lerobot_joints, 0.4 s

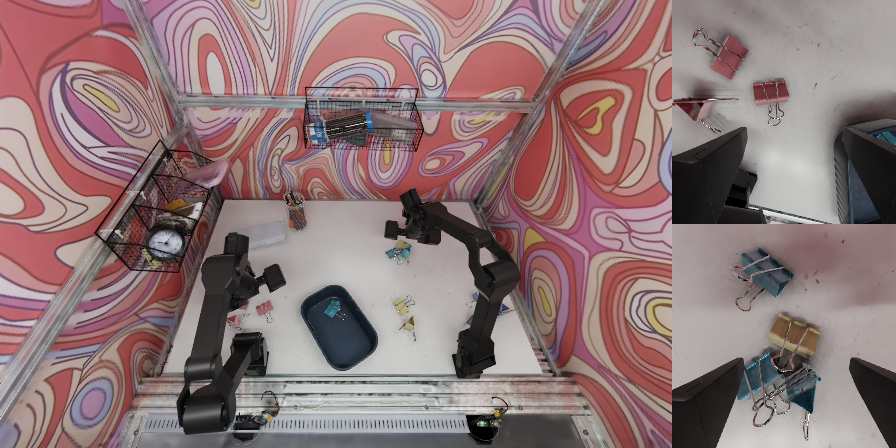R joints 19 108 82 -45 8 26, 408 -185 76, 34 -2 -94, -14 -99 -3, 77. L joints 5 50 52 -79 7 -22, 146 296 145, 23 -10 -97, 41 -89 19, 70. Camera -206 81 883, 64 0 -76, 1 -100 1
{"right_j1.pos": 19.3, "right_j2.pos": 108.3, "right_j3.pos": 81.9, "right_j4.pos": -44.9, "right_j5.pos": 7.6, "right_j6.pos": 26.2, "right_grip.pos": 90, "left_j1.pos": 4.8, "left_j2.pos": 50.0, "left_j3.pos": 51.9, "left_j4.pos": -79.2, "left_j5.pos": 6.7, "left_j6.pos": -21.5, "left_grip.pos": 82}

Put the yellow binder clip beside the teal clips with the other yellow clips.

{"right_j1.pos": 18.7, "right_j2.pos": 111.2, "right_j3.pos": 80.7, "right_j4.pos": -40.9, "right_j5.pos": 7.5, "right_j6.pos": 22.4, "right_grip.pos": 90, "left_j1.pos": 4.8, "left_j2.pos": 50.0, "left_j3.pos": 51.9, "left_j4.pos": -79.2, "left_j5.pos": 6.7, "left_j6.pos": -21.5, "left_grip.pos": 81}
